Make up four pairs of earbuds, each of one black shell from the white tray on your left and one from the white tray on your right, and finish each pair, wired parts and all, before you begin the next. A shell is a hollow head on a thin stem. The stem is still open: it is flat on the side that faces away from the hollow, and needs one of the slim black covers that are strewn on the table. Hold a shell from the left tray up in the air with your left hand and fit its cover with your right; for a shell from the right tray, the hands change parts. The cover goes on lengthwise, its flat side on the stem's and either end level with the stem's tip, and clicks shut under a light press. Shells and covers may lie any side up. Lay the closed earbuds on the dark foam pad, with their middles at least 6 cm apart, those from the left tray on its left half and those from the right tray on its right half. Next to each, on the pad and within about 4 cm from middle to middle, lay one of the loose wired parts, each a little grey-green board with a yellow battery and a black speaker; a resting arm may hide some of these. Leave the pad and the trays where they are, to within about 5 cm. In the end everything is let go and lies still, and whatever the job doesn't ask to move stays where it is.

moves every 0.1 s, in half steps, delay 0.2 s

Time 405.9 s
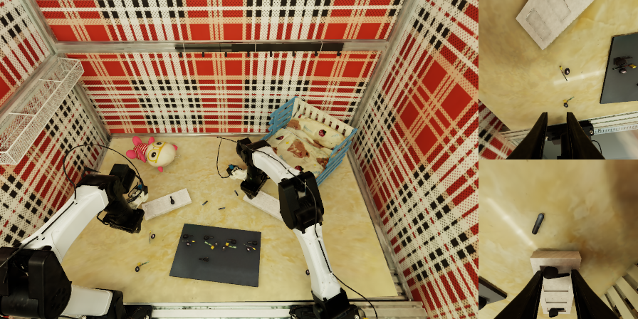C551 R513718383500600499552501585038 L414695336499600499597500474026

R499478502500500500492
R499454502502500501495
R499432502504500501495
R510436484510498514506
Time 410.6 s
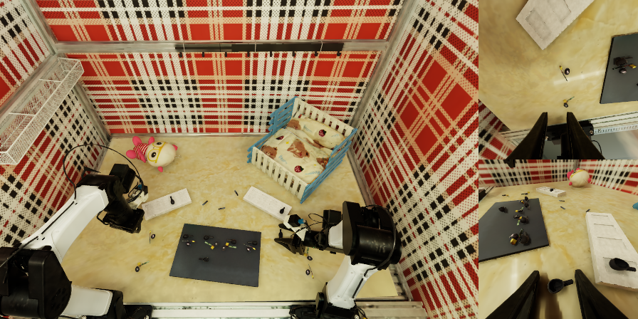C551 R534720344414538533536501593050 L414695336499600499597500474026

R499480502
R499466502499500497500
R501454503495500483500
R503450503489500471500
R506472500473502439500
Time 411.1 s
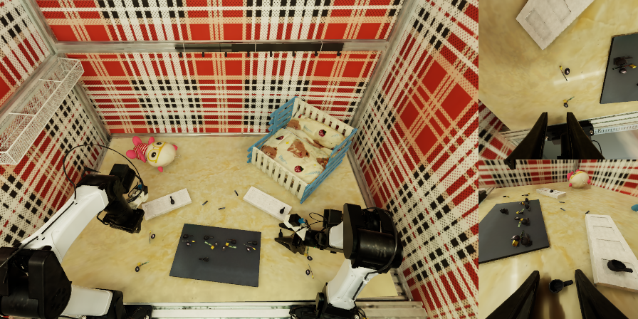C551 R534718344414538534536500593050 L414695336499600499597500474026

R508500488457502412500
R516522478442506384500
R532536469433512366500
R549542464436518364500
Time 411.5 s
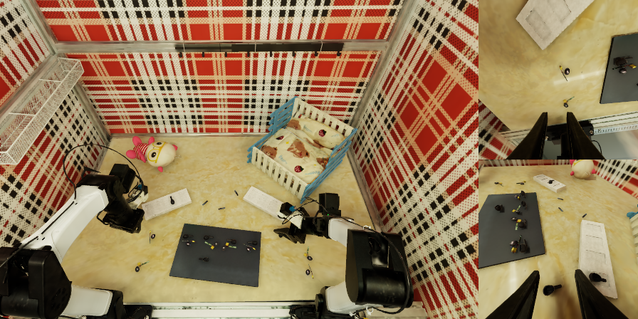C551 R532709348426560529532494594050 L414695336499600499597500474026

R564546463442522371500
R572542464457522395500
R569528467470518419500
R557508476485514448500
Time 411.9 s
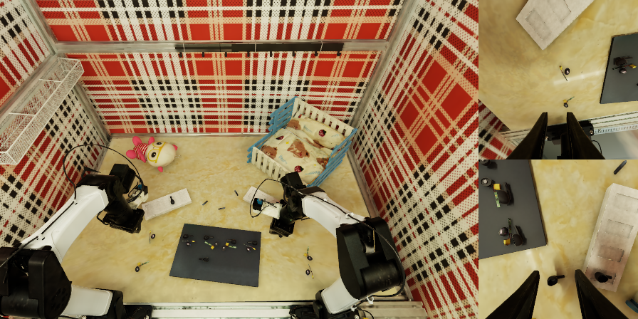C551 R530713347471595508530501595050 L414695336499600499597500474026

R540496489495510466500
R527490495499506478500
R517490500501504485500
R513490500500502487500
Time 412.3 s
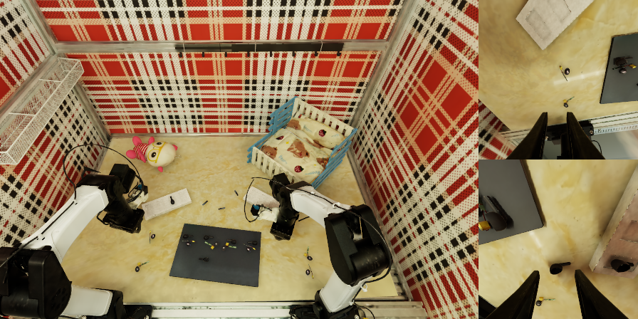C551 R536717343495600499535503593050 L414695336499600499597500474026

R510490501501502490500
R508492501501500492500
R505496498
R503496499
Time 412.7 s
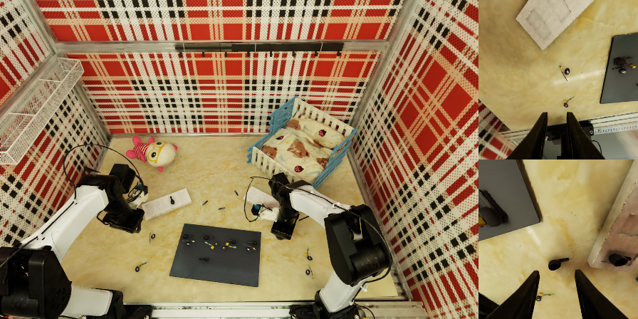C551 R537716343499600500536501593050 L414695336499600499597500474026

hold
hold
hold
hold
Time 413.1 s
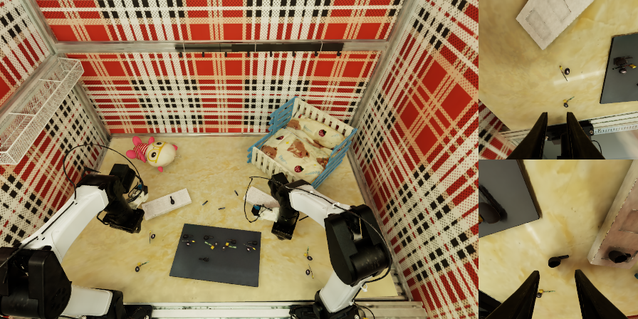C551 R538715343501600499536500593050 L414695336499600499597500474026

R498500499501510503495 L514502507500506500495
R498500499499520502495 L527504514500512500495
R497498497500550500492 L563510531499530502500
R495498496502574501492 L594514551499544502500
R494496494502608501492 L634520576500562500500
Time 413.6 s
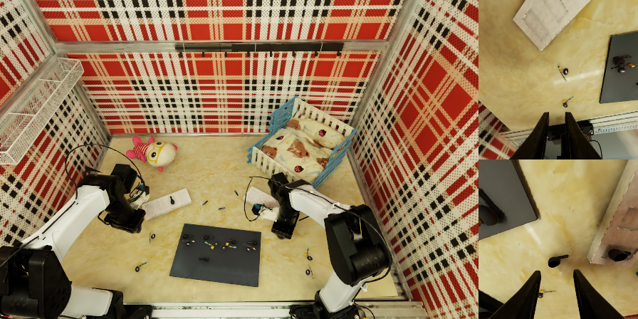C551 R538715343501600499542500591044 L416696336499600498596500471022

R494496494502632501492 L656522592503572499500
R494494492502646501493 L670526599505582498500
R495494490502652501500 L675526599505586498500
R495494490502634501500 L673534594505586498500
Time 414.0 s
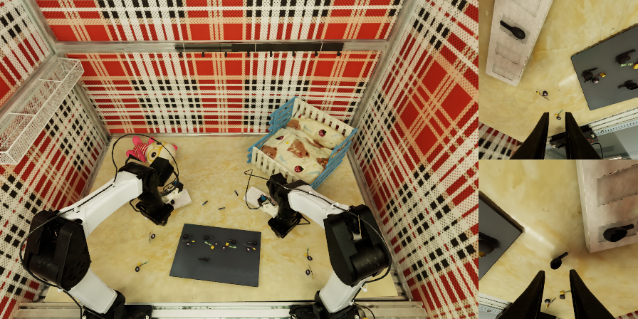C551 R537715342501600499580500560033 L438699346498600496581499441022

R497494490502614501500 L669540590503588499500
R498494493501580503500 L644554573499578502500
R498496493501554503500 L618564555497570503500
R498496493501530503500 L572562526494550506500
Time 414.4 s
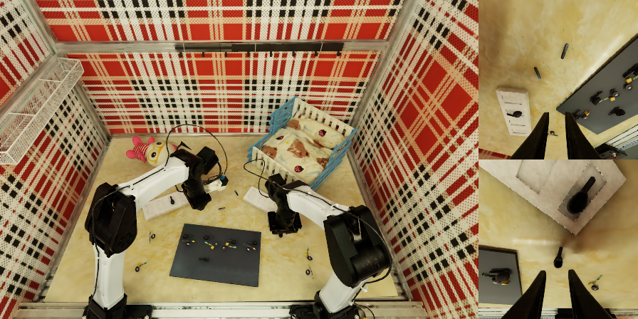C551 R536715342501600498600499503031 L468704364501600501548501413022

R499496496501518503500 L543554511494536506500
R499498496501508503500 L518536498495522507500
R499498496 L510524497497514503500
R499498496 L505516498499508504500
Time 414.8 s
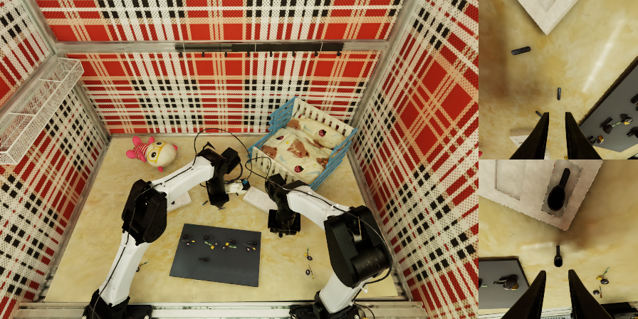C551 R536715341501600498599499486031 L481712370500600500526501403022

R501498496 L504516499
R502502494 L505516498
R501504496 L505516498
R501504498 L505516498
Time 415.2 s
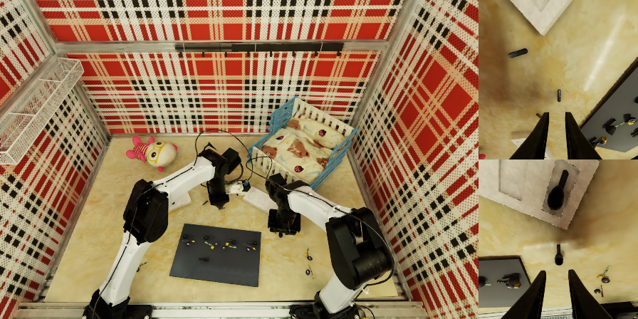C551 R536714341500600499599500485031 L481713370499600500523501403022

L505516498
L505514498
L505510498
L504504499
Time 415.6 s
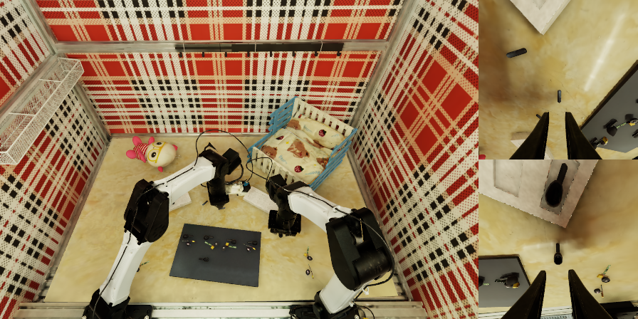C551 R536714341500600498599500485031 L481714370499600500522500403022

hold
hold
hold
hold
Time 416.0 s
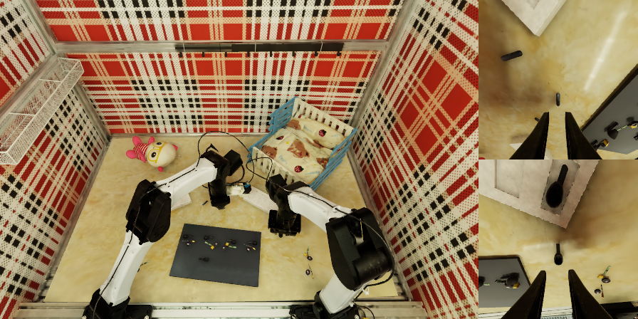C551 R536714341500600499599500485031 L481715370498600500521500402022

hold
R501500503 L502500501
R504500506500496500500 L506500502498496499500
R506504508500494500500 L508504501
R505506510500492500500 L510508497498494499500
R503514510500492500500 L505516493
R504522508 L502522494
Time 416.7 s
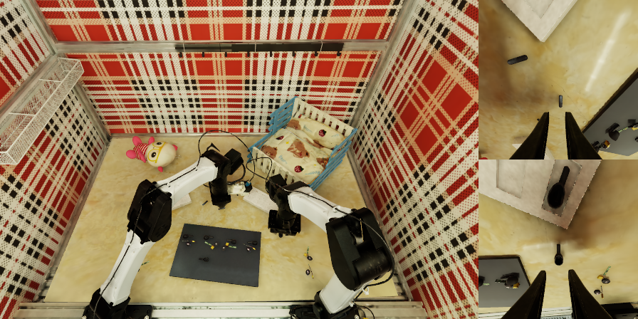C551 R536714341500600499599500486031 L482715371499600501521501402022

R503532503 L501532496
R504538501 L498542493
R504534501 L498544493
R502526505 L498538495
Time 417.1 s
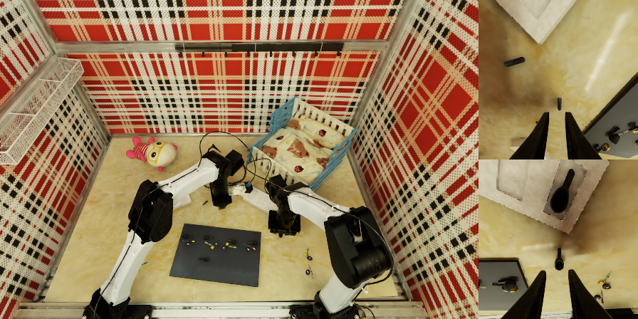C551 R536717342499600500599501488031 L483717371499600500522501402022

R502518505 L499526496
R502514505 L499518496
R503512503 L498514495
R504510501 L498512493
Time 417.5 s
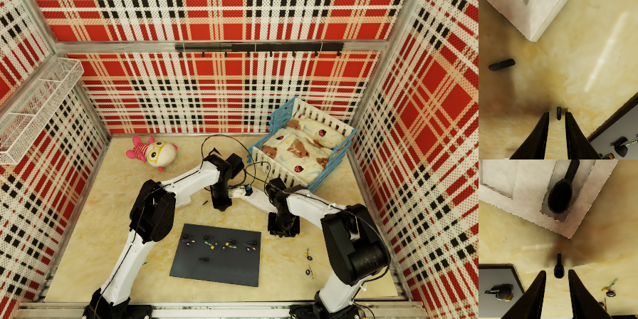C551 R536719342499600500599501489031 L483721371498600500522500402022

R504510499 L496512492
R504508499 L496510492
R503508499 L499504496
R503504499
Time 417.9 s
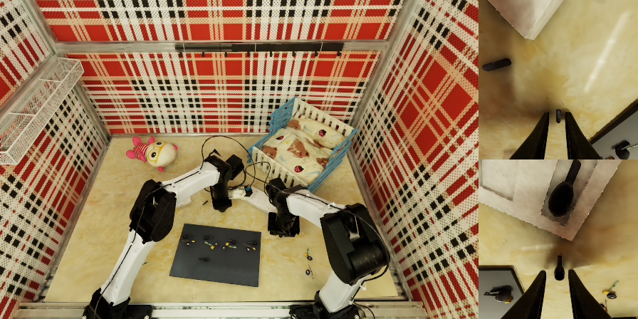C551 R536720342499600500599501489031 L482722370498600499523500403022

hold
hold
hold
hold
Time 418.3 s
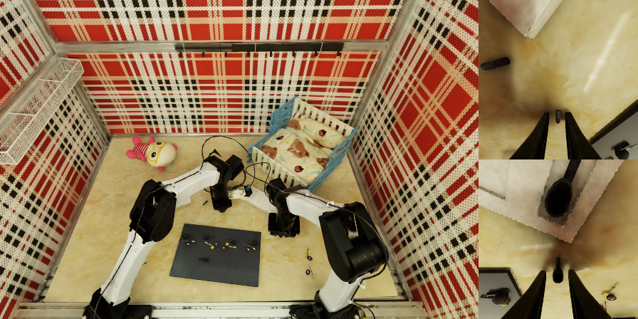C551 R536721342500600499599500489031 L482722370498600499524500403022

R500500500500502500495 L501502498500500500495
R500500500500502500495 L501502498500500500495
R500500500500500500492 L501502498500500500492
R500500500500500500492 L499504497500500500492
R500500500500500500492 L498502499500500500494
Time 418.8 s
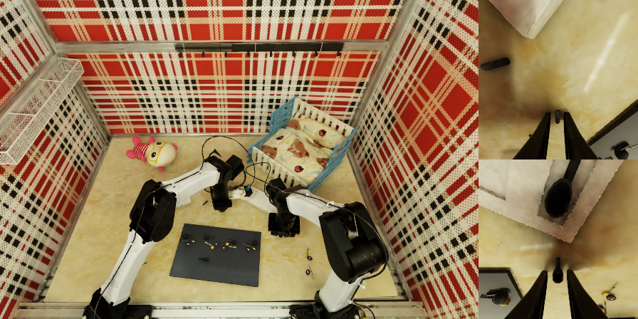C551 R536721342500600499599500489025 L483722370498600499524500403016

R500500500500502500492 L498502499499500502495
R500500500500500500492 L498502499499500502495
R500500500500500500494 L498502499499500502495
R500500500500500500494
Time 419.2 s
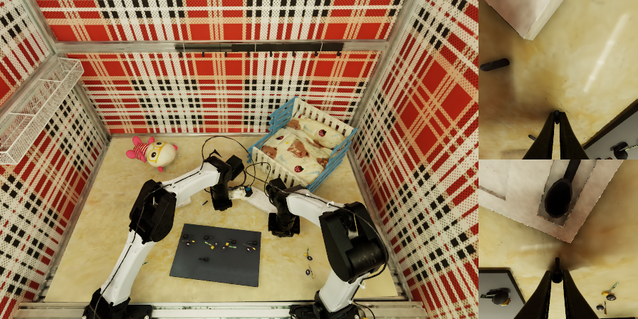C551 R536721342500600499599500489014 L483722370498600499524500403005

R500500500500500500495
R500500500500502500495
R500500500500502500506 L497502501499500502506
hold
